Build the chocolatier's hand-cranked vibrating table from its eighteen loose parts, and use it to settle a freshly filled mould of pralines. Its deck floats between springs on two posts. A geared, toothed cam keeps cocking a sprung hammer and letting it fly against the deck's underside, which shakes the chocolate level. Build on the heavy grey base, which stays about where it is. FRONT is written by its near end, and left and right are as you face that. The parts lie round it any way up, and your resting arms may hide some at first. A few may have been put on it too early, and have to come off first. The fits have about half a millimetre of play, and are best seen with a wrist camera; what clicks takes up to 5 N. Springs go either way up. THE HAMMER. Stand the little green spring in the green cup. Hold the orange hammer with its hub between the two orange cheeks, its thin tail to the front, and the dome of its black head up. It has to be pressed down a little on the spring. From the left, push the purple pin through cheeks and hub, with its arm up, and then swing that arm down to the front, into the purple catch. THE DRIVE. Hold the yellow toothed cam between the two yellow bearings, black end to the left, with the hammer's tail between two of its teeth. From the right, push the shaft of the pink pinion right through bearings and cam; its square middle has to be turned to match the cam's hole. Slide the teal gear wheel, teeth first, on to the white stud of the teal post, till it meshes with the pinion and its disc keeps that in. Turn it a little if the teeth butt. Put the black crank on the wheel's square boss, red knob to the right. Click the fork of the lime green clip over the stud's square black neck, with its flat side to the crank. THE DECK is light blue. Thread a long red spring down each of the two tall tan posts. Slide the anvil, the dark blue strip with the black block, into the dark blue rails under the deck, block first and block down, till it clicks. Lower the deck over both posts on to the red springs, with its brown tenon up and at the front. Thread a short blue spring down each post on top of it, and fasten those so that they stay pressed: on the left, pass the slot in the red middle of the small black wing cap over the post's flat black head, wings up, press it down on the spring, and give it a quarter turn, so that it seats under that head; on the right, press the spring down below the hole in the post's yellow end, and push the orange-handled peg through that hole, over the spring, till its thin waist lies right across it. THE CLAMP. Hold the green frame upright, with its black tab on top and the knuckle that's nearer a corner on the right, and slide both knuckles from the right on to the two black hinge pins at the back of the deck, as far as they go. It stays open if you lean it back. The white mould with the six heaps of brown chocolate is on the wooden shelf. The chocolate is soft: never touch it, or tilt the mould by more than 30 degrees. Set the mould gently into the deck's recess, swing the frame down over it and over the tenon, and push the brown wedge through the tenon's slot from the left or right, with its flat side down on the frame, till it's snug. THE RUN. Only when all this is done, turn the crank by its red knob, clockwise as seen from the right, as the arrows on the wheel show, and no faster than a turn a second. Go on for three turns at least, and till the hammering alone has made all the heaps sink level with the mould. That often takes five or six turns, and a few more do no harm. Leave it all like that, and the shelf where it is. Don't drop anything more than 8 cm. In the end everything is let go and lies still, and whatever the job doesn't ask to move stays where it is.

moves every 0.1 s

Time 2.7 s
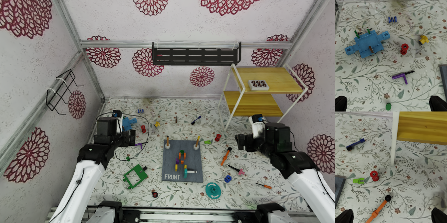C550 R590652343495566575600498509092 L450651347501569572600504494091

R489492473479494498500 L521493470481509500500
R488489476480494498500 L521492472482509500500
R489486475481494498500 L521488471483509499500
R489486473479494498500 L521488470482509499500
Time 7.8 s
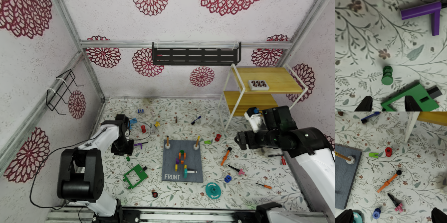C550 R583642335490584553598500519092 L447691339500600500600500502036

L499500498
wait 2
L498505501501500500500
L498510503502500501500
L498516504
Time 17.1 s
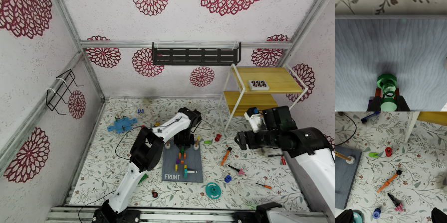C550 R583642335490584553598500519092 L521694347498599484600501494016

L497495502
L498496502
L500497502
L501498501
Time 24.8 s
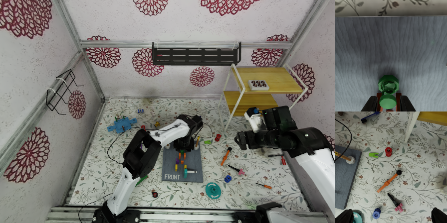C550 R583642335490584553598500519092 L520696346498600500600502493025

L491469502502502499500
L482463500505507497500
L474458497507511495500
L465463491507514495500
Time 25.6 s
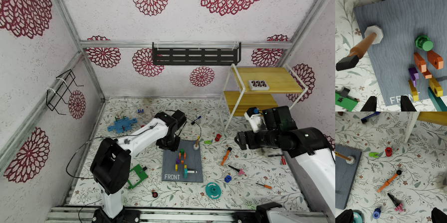C550 R583642335490584553598500519092 L501679340505600506596497472027

L471485494506519496500
L469487496507521496500
L467489499508523495500
L476494501506519496500
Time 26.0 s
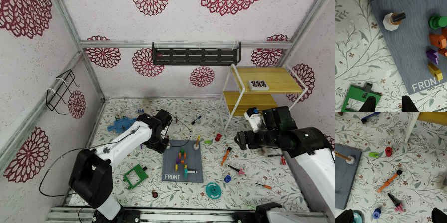C550 R583642335490584553598500519092 L488675338509599510589496455029

L476495505507521495500
L475498509507524495500
L467500509508526494500
L463498510509527494500
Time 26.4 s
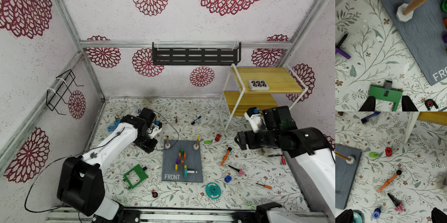C550 R583642335490584553598500519092 L477675340515598512580495440029

L466499513511530494500
L469502516512532494500
L474510522512531494500
L478516526512530494500
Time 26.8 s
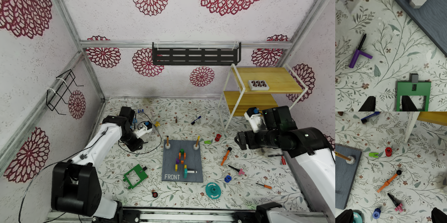C550 R583642335490584553598500519092 L464676344522596516563498422029

L487518524510525495500
L489525525508523495500
L489528525507522495500
L487529527507520495500
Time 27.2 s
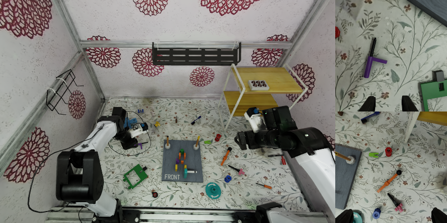C550 R583642335490584553598500519092 L458683351528595516546501411029

L492521521506516496500
L495516519507514496500
L497512518506513496500
L495513518505511495500
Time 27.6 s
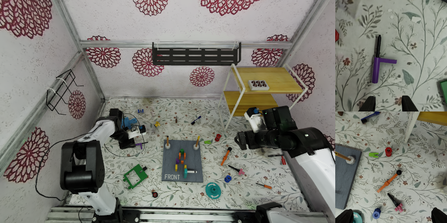C550 R583642335490584553598500519092 L454690354531594514534503406029

L495513517504509496500
L497508516504508496500
L499505515504506496500
L499504513503505496500
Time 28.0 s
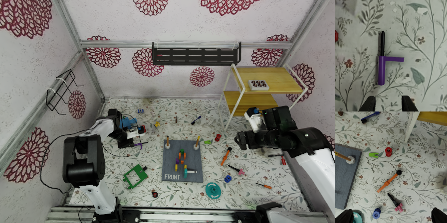C550 R583642335490584553598500519092 L452693357533594514528504404029

L499505511502504496500
L498506510501504496500
L498507510501504496500
L499506509501503496500
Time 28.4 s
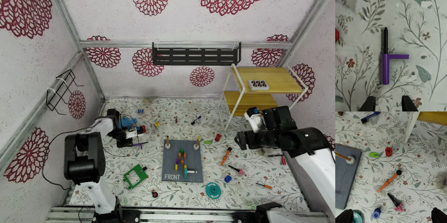C550 R583642335490584553598500519092 L450695358533593513524505403029

L501504507501502496500
L503502506501501496500
L503501506501501496500
L503501506501500496500
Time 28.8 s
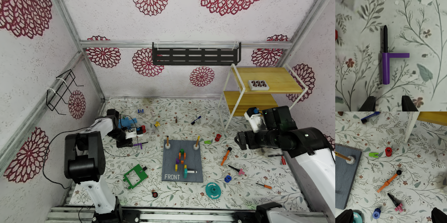C550 R583642335490584553598500519092 L450695358533593513523505403029

L503501506501500496500
L503501505501500497500
L502500504
L501500502
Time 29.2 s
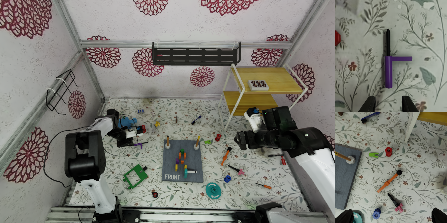C550 R583642335490584553598500519092 L451695360536592513523505403029

L501499501
L500500500
hold
hold
L502507503
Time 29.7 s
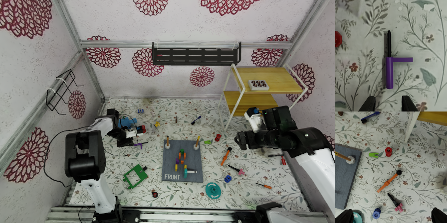C550 R583642335490584553598500519092 L451695360537592514523505403029

L504513507502500501500
L505513506
L505514504
L507515499
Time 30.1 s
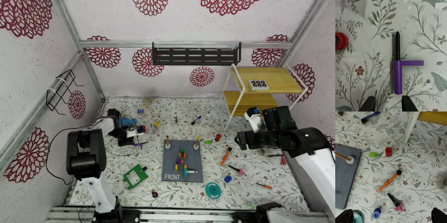C550 R583642335490584553598500519092 L451697363536592517523509403029

L507518496
L507518495497499500500
L506515495497499500500
L506514494497499500500
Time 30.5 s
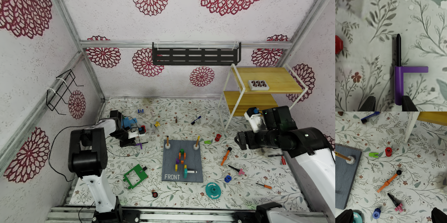C550 R583642335490584553598500519092 L452701364537592517522509403029

L506514492496499500500
L507514490495499500500
L506512490495499500500
L505510490496499500500
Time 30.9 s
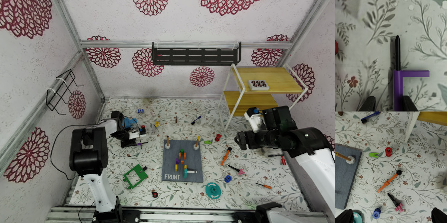C550 R583642335490584553598500519092 L453703364537592516522508403029

L503509490496499500500
L503509491496499500500
L503509490496499500500
L503509491496499500500
L503508491496500500500
L503508491497500501500
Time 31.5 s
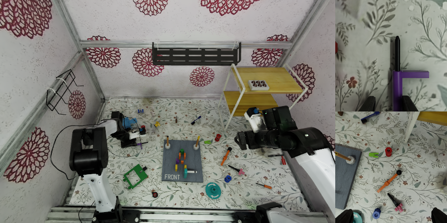C550 R583642335490584553598500519092 L454703363537592516523508403029

L503508491496500501500
L500503490496500501500
L494493495
L490485498
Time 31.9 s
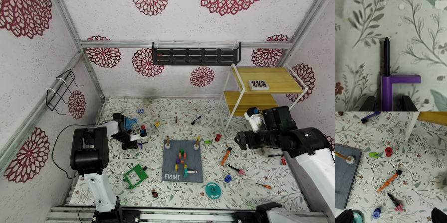C550 R583642335490584553598500519092 L455705361538592512522504403029

L490480499
L490480502
L491480506504500502500
L493481508506500502500
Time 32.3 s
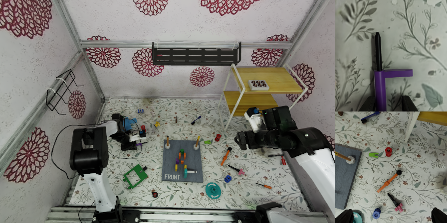C550 R583642335490584553598500519092 L454705358538592509523500403029

L493481509506500502500
L493481509506500502500
L493481509506500502500
L494483509506500502500
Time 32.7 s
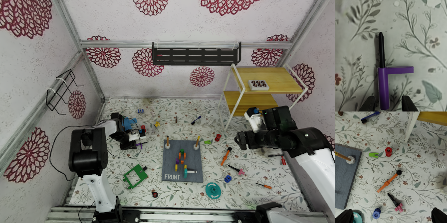C550 R583642335490584553598500519092 L453702360537592511524503403029

L495489507504500502500
L497496503
hold
L499502499
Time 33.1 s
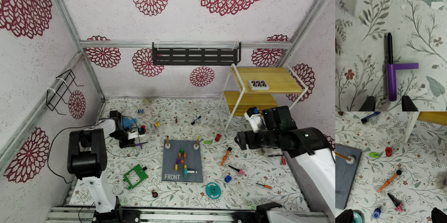C550 R583642335490584553598500519092 L452700361536592514523506403029

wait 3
L503505500
L504508499500499499500
L506511498
L506511497
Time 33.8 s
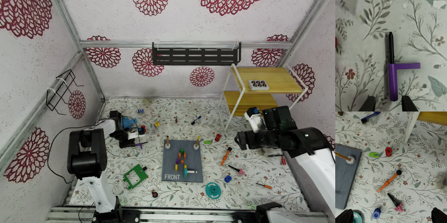C550 R583642335490584553598500519092 L452700361536592515523506403029

L506513496498498499500
L507515496498497499500
L508517495498497499500
L508517495497497499500
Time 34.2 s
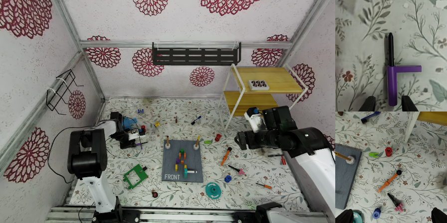C550 R583642335490584553598500519092 L453702361536592516525507403029

L506514496497497499500
L505512497498498499500
L504512495497498499500
L504512494497499499500
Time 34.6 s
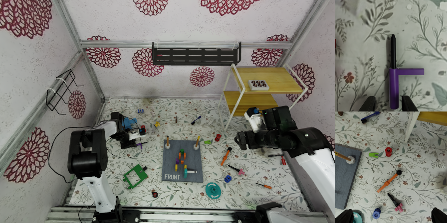C550 R583642335490584553598500519092 L453702362536592517526508404029

L504512493496499499500
L505512493496499499500
L504511494497499499500
L503508496
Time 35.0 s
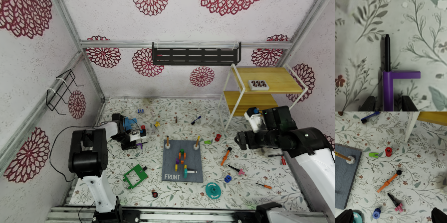C550 R583642335490584553598500519092 L454705360536592515527505404029

L501504499
hold
hold
hold
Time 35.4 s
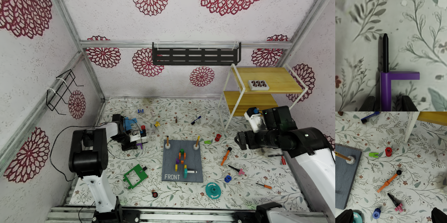C550 R583642335490584553598500519092 L454705360536592515528504404029

L501499501500501500471
L501499501500501500471
L501499501500501500489
L500499500500501500490
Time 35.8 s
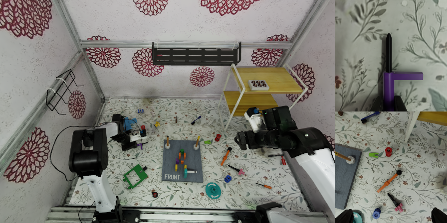C550 R583642335490584553598500519092 L454705360536592515528505404010

L500499500500501500490
L500499500500501500490
hold
hold
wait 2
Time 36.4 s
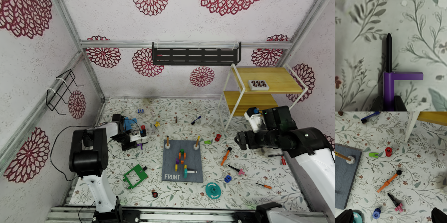C550 R583642335490584553598500519092 L454705360536592514527504404011

R502501486498499504460 L501493498499500500490
R504503472496497507460 L501488495498500500490
R500503465496494512469 L505477495500500500490
R497504464496492515488 L509467495502501501490
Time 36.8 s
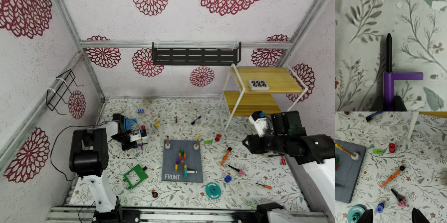C550 R585642329483583553598507520045 L455704359536592512526502403011

R484505476496489517494 L516457496506502502490
R475506487496488518500 L521450497509503502490
R474505494497489516500 L518457498508502502490
R472504499497490517500 L519461496508501502490
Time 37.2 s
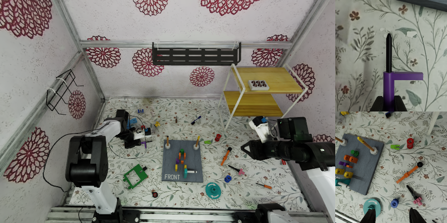C550 R580643325466581548593523528042 L462692357537592514519508402010

R470502503498490517500 L520463495507500502490
R470501505498491517500 L521462494508501502490
R470501505498491518500 L522459494509501502490
R469500505498491519500 L522458495509500503490
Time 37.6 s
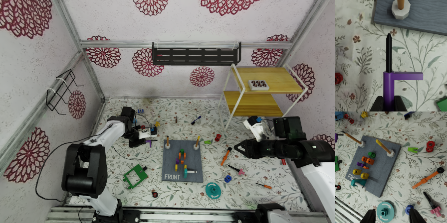C550 R573644326451575544587536535042 L471683354536592518514514402010

R469500504498491519500 L521458496509500502490
R468499505498491519500 L522457496510500502490
R467499505498490519500 L521457495510500502490
R469498504498491519500 L520459495509499502490
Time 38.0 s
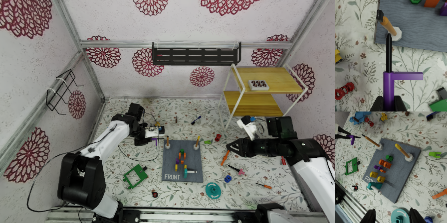C550 R565645328436567538577550540042 L480673352536591522507521402011

R469498504498491519500 L521458496510499502490
R469498503497491519500 L521457496510499501490
R470497503497491519500 L520458496510499501490
R470498502497490519500 L521456498511500500490
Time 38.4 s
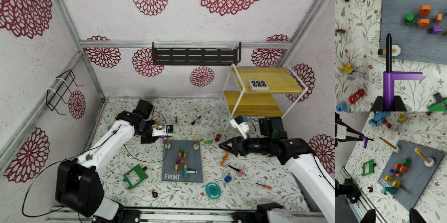C550 R557647329424557531564563543042 L489663350536590526502528404011

R470498502497490520500 L522456498512500500490
R471497501497491519500 L520460499511499500490
R468497502497490520500 L521464502511499499490
R465497502497489522500 L521468506511498497490
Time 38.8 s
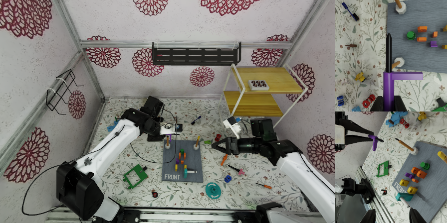C550 R550648329414546524552573545042 L497655348536588531497534406011

R462498503497487524500 L517479507509498497490
R462497504497487525500 L512490507506497497490
R462493506498488526500 L505494509505496498490
R462489508500489526500 L502494510505496498490
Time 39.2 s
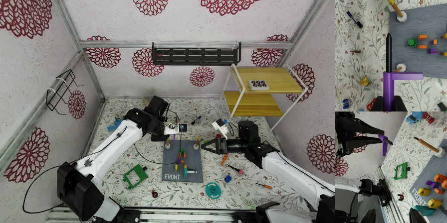C550 R537653331404525511528586542042 L502652348538587533495537407011

R462486515502491524500 L501493510505496498490
R464482520503493521500 L501493509505496498490
R472479518505495517500 L501493509505497497490
R478478516506496514500 L502493509505497497490
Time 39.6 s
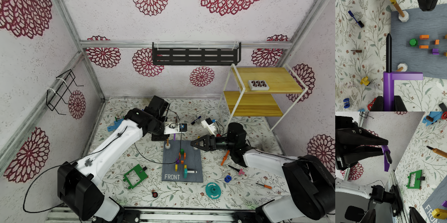C550 R527656337401510504511591539042 L502652348538586534496538408011

R482476516507497511500 L501494507504497498490
R483480517506498509500 L500496504503498499490
R485486514504498507500 L499497501
R487490512503499505500 L499498500
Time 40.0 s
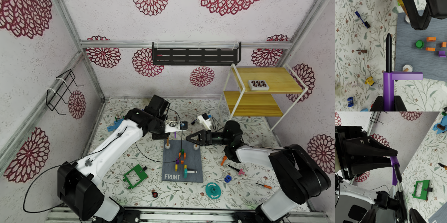C550 R522652341400502502503591542042 L502651350538585538499541409011

R490492509502499504500 L499499498
R492494507502499503500 L499499498
R492497508501499502500 L499499498
R492500508499499501500 L499498498
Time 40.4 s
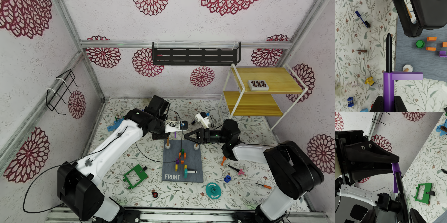C550 R521652343400500501501591542042 L502651350538585538499541409011

R491500509 L499498498
R492500507499499501500 L499499498
R494500506
R496499504
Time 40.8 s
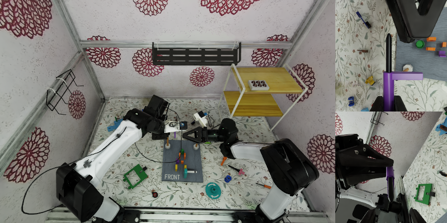C550 R519652345400500500501592539042 L502651350538584538499542409010

R497498503
R497497503
R497497503
R497498502
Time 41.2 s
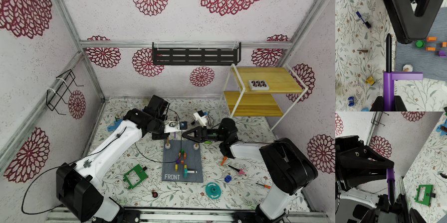C550 R518652345400500500500592540042 L502651350538584538499542409010

R498500501
hold
hold
hold
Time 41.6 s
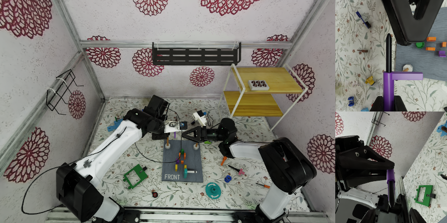C550 R518652345400499500500591540042 L502651350538584538499542409010

hold
R493500501499501499500
R487501503498502498500
R487502503498502498500
R488504504498503498500
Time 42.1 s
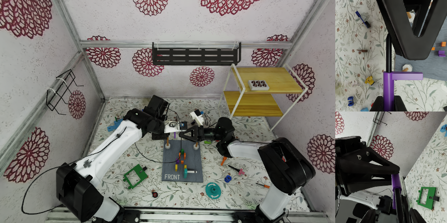C550 R514650345400499499499591541042 L502651350538584538499541409010

R490506505498503498500
R489506505498503498500
R490504504499502498500
R492504504
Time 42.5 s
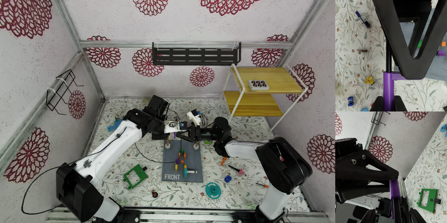C550 R511651345400500499500592540042 L502651350538584538499541409010

R493504503
R493504502500501499500
R493504501
R495504501
